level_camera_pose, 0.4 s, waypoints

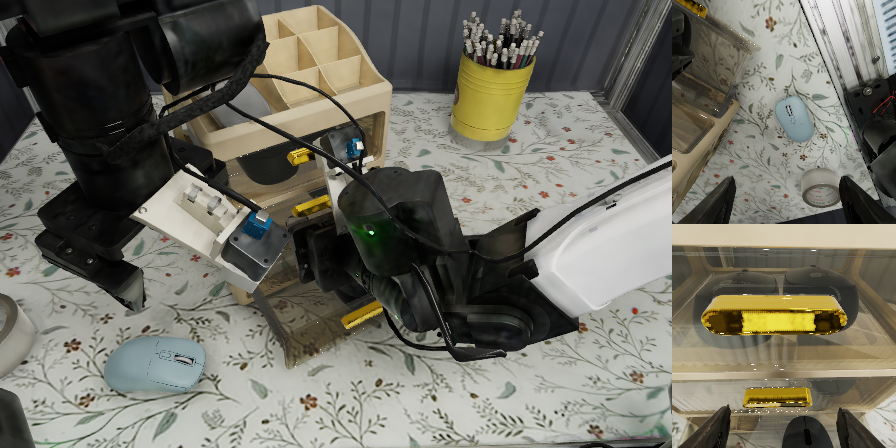R -7 361 379, -44 32 84, 88 -1 47, 72. L -136 292 250, 0 100 5, -45 5 -89, 71. Camera 497, 1 70 71, 100 -1 0
R498590345456532584588499547072 L466573313500600505455505411071

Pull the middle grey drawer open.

R496590347453532582587499550072
